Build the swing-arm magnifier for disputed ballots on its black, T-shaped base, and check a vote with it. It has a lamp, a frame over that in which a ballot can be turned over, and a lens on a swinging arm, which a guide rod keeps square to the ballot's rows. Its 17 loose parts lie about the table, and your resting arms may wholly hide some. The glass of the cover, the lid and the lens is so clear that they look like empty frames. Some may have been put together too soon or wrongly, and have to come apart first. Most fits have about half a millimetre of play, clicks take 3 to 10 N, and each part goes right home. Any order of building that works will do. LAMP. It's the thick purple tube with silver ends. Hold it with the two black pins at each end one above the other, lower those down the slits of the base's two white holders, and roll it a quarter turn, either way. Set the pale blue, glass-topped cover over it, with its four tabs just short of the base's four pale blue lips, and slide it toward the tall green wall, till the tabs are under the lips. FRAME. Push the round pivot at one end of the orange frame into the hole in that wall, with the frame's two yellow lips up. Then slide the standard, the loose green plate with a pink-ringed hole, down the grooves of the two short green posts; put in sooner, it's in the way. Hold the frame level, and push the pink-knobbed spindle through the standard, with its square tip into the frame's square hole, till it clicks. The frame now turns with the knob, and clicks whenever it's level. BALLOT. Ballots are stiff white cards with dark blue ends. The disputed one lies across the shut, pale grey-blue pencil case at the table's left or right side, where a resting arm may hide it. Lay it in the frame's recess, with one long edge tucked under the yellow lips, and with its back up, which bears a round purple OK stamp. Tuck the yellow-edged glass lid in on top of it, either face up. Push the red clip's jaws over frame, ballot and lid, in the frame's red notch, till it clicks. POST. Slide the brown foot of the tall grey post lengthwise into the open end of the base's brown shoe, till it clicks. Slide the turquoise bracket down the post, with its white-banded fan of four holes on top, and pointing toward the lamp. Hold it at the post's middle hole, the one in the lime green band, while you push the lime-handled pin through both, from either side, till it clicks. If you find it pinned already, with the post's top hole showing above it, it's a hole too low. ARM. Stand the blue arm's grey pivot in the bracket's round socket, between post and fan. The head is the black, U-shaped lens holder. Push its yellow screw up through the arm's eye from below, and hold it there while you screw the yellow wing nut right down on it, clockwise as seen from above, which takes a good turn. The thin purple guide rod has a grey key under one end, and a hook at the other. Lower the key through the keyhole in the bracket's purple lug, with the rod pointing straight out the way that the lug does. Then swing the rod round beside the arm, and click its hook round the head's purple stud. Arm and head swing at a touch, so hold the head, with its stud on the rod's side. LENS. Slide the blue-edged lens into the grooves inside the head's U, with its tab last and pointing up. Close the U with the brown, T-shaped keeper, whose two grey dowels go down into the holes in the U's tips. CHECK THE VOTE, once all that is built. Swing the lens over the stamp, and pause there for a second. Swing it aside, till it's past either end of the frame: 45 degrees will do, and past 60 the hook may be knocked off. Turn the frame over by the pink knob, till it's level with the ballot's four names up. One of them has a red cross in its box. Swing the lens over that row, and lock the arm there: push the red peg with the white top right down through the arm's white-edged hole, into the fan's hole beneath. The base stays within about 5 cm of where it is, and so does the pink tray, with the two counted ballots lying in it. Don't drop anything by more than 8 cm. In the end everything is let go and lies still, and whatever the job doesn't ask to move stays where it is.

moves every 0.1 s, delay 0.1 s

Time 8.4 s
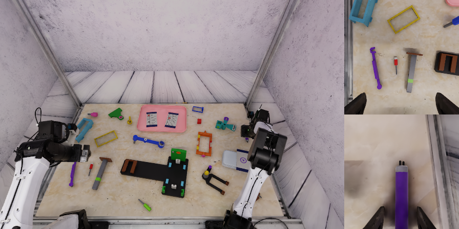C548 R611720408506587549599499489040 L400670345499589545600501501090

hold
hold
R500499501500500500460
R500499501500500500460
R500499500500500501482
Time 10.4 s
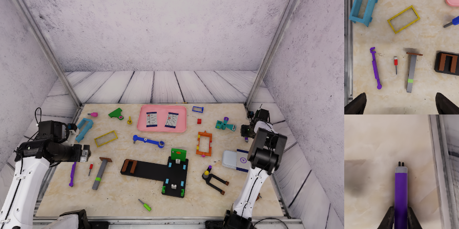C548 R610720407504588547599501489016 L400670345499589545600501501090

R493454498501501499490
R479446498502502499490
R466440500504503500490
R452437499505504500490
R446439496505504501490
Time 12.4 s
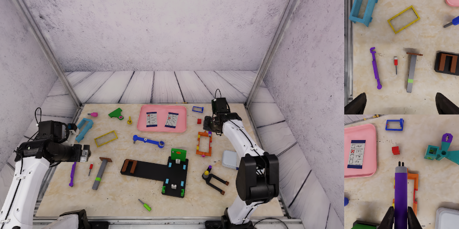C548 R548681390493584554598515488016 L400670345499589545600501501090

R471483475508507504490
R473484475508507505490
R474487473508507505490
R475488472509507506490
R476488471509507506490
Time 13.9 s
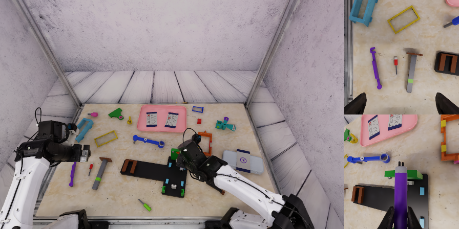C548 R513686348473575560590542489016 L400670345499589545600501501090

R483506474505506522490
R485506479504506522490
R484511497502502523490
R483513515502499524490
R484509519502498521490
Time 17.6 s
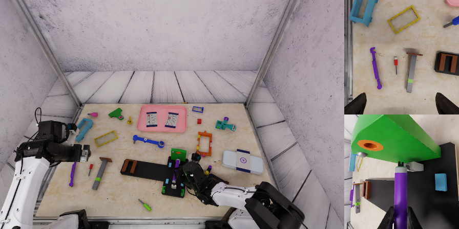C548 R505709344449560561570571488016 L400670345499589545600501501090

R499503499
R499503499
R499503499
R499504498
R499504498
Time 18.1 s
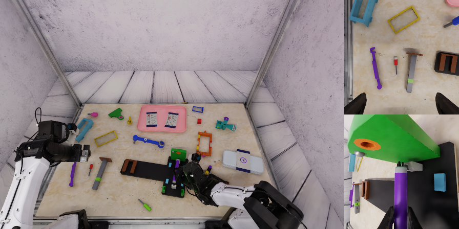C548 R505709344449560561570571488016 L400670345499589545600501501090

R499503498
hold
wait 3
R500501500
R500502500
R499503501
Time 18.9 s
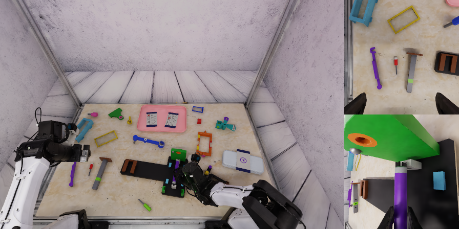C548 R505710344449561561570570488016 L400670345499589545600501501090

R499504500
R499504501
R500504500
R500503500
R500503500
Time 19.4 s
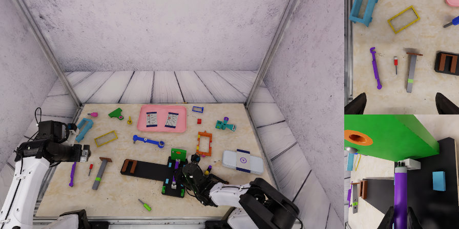C548 R505711344449560561570571489016 L400670345499589545600501501090

R500503500
R500503500
R500503500
R500503500
R500503500
R500503500
R505513493495499495500
R509521488492499493500
R513527484489499491500
R515531481487499489500
R518535479486499488500
R519537477485499487500
R520538476485499487500
R521537475485499487500
R522538474485498487500
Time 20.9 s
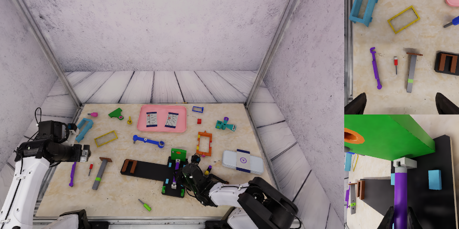C548 R505712343450562561570570487016 L400670345499589545600501501090

R523539472484498486500
R524541471484498486500
R525542470483498485500
R525542470483498485500
R525542470483498485500
R524541470483499486500
R524541470483499486500
R525542470483499486500
R525541470483499486500
R524541470483499486500
R524541470483499486500
R515521483489499491500
R506501496496500497500
R501490502498500500500
R498479507501500503500
R497481503500499502500
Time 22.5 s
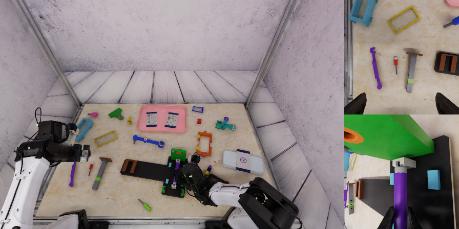C548 R506712343451563560572568487016 L400670345499589545600501501090

R497482500500498503500
R497483501500499503500
R497483501501499504500
R497483502501499504500
R496483502501499504500
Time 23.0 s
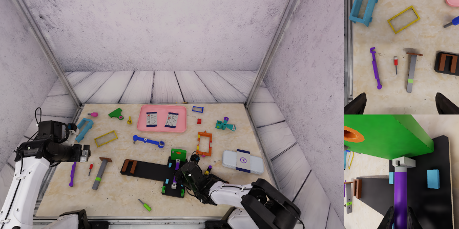C548 R506712343452565558574566487016 L400670345499589545600501501090

R496483503501499504500
R496484503501500504500
R496484504502500505500
R496484504502500505500
R496484504502500505500
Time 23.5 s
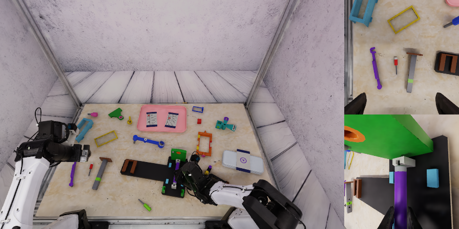C548 R506712343452566558574566486016 L400670345499589545600501501090

R496488502502500504500
R496491501502500504500
R497493501501500504500
R498496500501501504500
R498497500501501503500
R496494502502501504500
R495492503502501504500
R495492503502501504500
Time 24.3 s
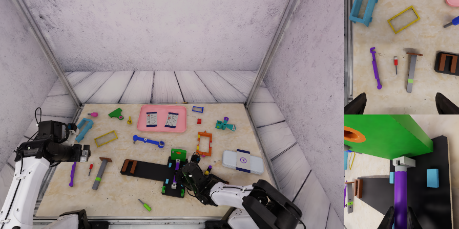C548 R506712343451564559573567487016 L400670345499589545600501501090

R495492503502500504500
R495492503502500504500
R496492503501500504500
R496492503501500503500
R495492503501500503500
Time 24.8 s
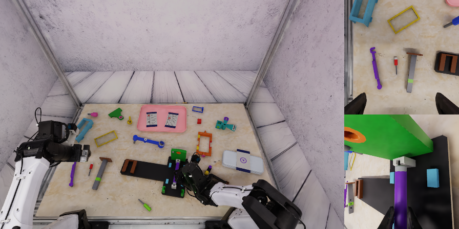C548 R506712343451564559572568486016 L400670345499589545600501501090

R496492503501500503500
R496492503501500503500
R496492503501500503500
R497495501
R498497500501500502500
R497495501
R497493502502500503500
R497493502502500502500
R497494501
R497494501
R497494501
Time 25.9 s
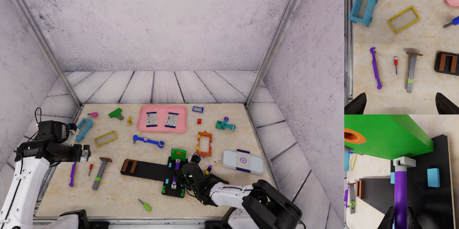C548 R506712343451564559571569485016 L400670345499589545600501501090

R497494501
R497494501
R497495501
R497495501
R497496501
R498498501
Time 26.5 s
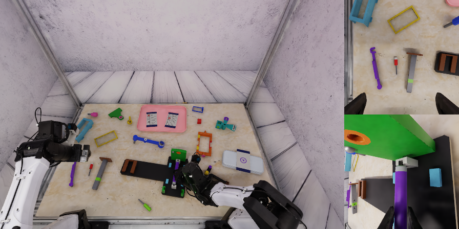C548 R505710343449562560570571487016 L400670345499589545600501501090

R503506500
R506513497497500496500
R507514496496500496500
R506513496496500496500
R506511497497500497500
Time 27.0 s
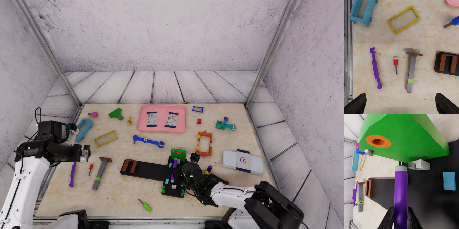C548 R503707344447559561568572490016 L400670345499589545600501501090

R505510497497500497500
R505508497498501498500
R505506498
R504504498
R503502499
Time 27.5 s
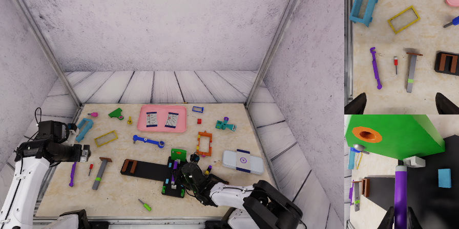C548 R504709343448561560570571489016 L400670345499589545600501501090

R502501500
R502501500
R501500501
R500499503501501500500
R501501502
R501502502
R502504502501502499500
R502505502
R503507501
R503508499499501498500
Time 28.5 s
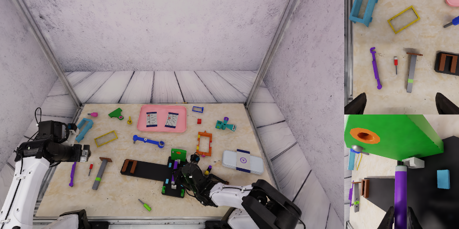C548 R504710343448560561569571489016 L400670345499589545600501501090

R503507498
R502507498
R503507498
R503507498
R503507498
R503507498
R503507498
R504507499
R504507498
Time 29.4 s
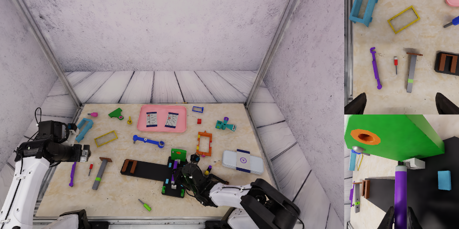C548 R504710344448559561569572489016 L400670345499589545600501501090

R504507498
R502498500499501499500
R500489501500500500500
R502489499499501499500
R503490498499500498500
R500490499
R496488502
R495489502
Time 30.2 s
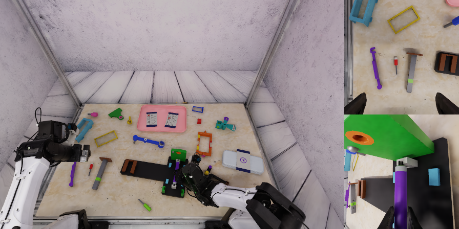C548 R506710342451563561572568486016 L400670345499589545600501501090

R495489502
R495489502
R495489502
R495489503502499503500
R495490503502499503500
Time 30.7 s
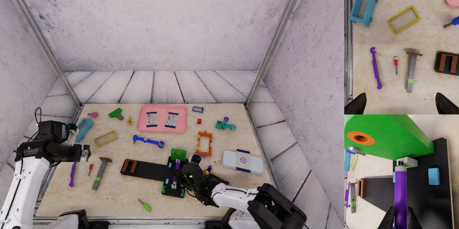C548 R506710342452564560572568486016 L400670345499589545600501501090

R494491503502499503500
R494492503502499503500
R495493503502499503500
R496495502
R497496501
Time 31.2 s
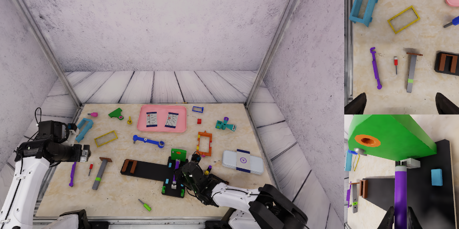C548 R506708343451563560571569487016 L400670345499589545600501501090

R497496501
R498497501
R499498501
hold
hold
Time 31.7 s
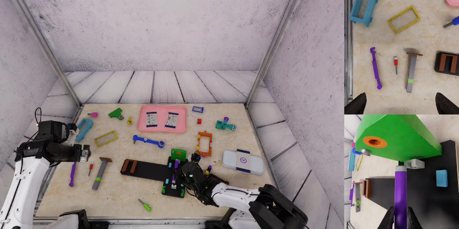C548 R505707343449561561570570488016 L400670345499589545600501501090

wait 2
R502504499500501499500
R503507499
R504510499500502498500
R505512498499502497500
R505513497499502496500
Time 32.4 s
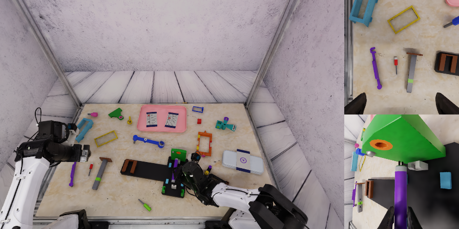C548 R504706344449559562569572489016 L400670345499589545600501501090

R504511497500502496500
R504511497500502496500
R505511497499502497500
R506512497498502497500
R506512497498502497500
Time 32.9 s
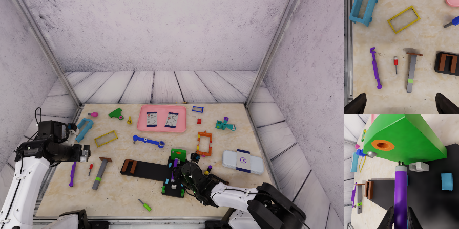C548 R504706344449558563569571490016 L400670345499589545600501501090

R506512497498502497500
R505511497498501497500
R503506498
R501502499
hold
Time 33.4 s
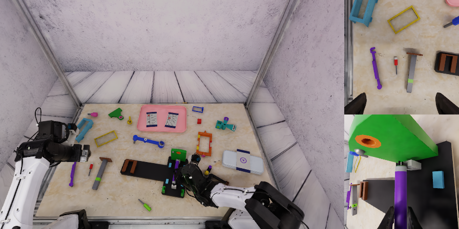C548 R505709343452561563571569488016 L400670345499589545600501501090

hold
R500502499
R499502499
R499502499
hold
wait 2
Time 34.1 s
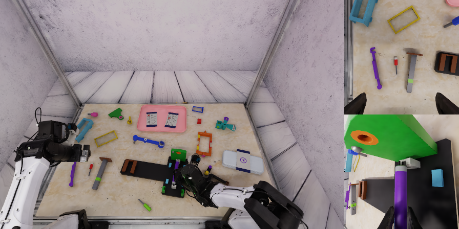C548 R505710343452561563571569488016 L400670345499589545600501501090

R500501500
R500503500
R500505500
R500505500
R500504500
R500504500
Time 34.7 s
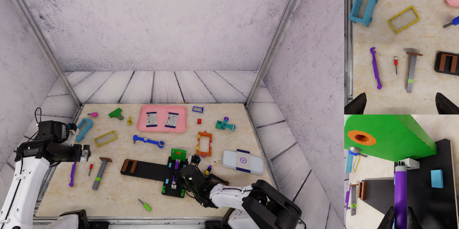C548 R505710343452560563571570488016 L400670345499589545600501501090

R500504500
R500504499
R500504499
R500504500
R500504500
R500504500
R505514493495499496500
R509522488492499493500
R512528483490499491500
R514532481488498490500
R517535479487498488500
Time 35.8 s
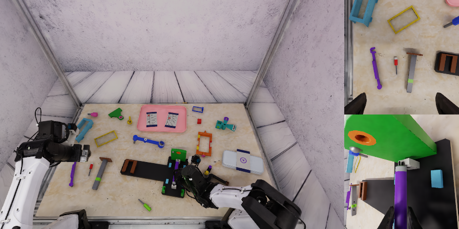C548 R506711343452560564571570488016 L400670345499589545600501501090

R518535478487498488500
R519535477487498488500
R520536475486498487500
R521537474485498487500
R523539472485498486500
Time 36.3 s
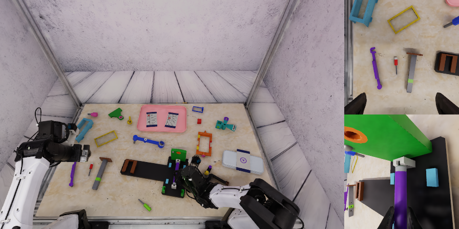C548 R506712343453561563571569487016 L400670345499589545600501501090

R524541471484498485500
R525543470483498485500
R525543470483498485500
R525543470483498485500
R525542470483498485500
R525542470483498485500
R525543470483498485500
R525543470483498485500
R525542470483498485500
R525542470483498485500
R516522483490499491500
R506502495496499497500
R502490501499500500500
R498479507501500502500
R498481503500499502500
R498483500500498502500
R498483501501499503500
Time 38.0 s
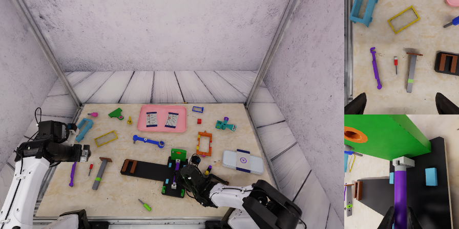C548 R506712342454564562573567486016 L400670345499589545600501501090

R497484502501499504500
R497484502502499504500
R497484503502499504500
R496485503502499504500
R496485503502499504500
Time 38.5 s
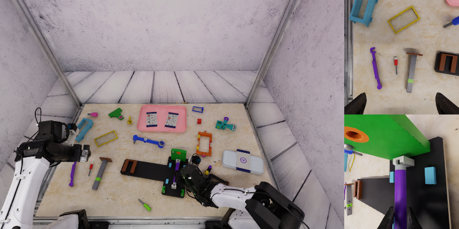C548 R507711342454564561573566486016 L400670345499589545600501501090

R496485504502499504500
R496485504502499504500
R496488503502500504500
R497491502502500503500
R498494501502501503500
R500497501502501503500
R500497501502501503500
R498494502502501503500
R497492503502501503500
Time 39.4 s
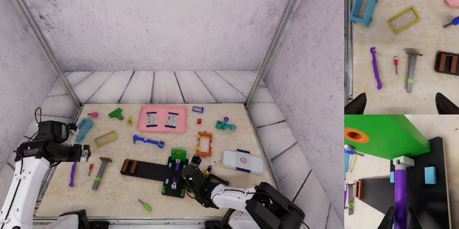C548 R507711342453563562572568486016 L400670345499589545600501501090

R497492503502501502500
R497492503502501502500
R497492503502501503500
R497492503502501503500
R497493503501500503500
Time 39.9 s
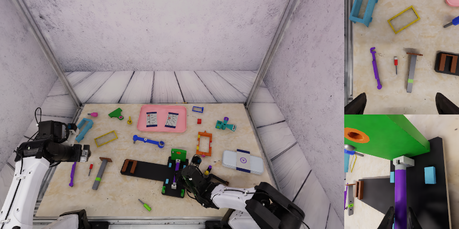C548 R507711342453563562572568486016 L400670345499589545600501501090

R497492503502500503500
R497492503502500503500
R497493503
R498494502501500502500
R498495502
R498494502
R499493503
R499493503
R498493502
R498493501
R498493502
R498494502
R498494502
R498494501
R497493502
R498497501
R499500501500500501500
R500503500
R500505500499500500500
R498502501500500501500
R497500502500499502500
R497500502
R498501502
R498502502
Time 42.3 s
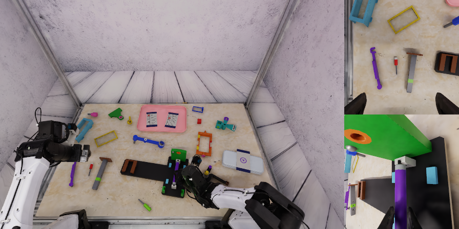C548 R506711342453562563571569486016 L400670345499589545600501501090

R498502502
R499502502
R499502502
R499501501
hold
hold
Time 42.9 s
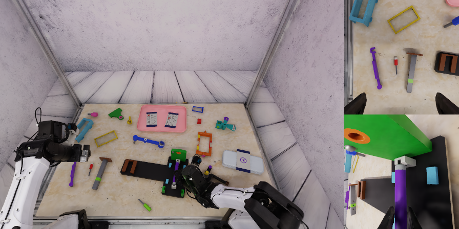C548 R506711342452562562571569486016 L400670345499589545600501501090

R499504501
R499507500
R499507500
R499508500
R499511500
R499511500
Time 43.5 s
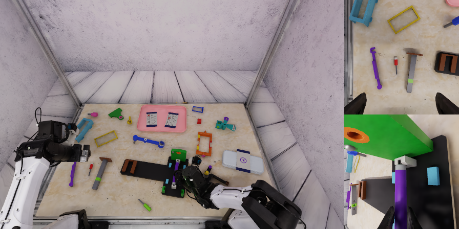C548 R506711342451560563570571487016 L400670345499589545600501501090

R500510499
R501509499498499497500
R501508498498499497500
R501508498498499497500
R501508498498499497500
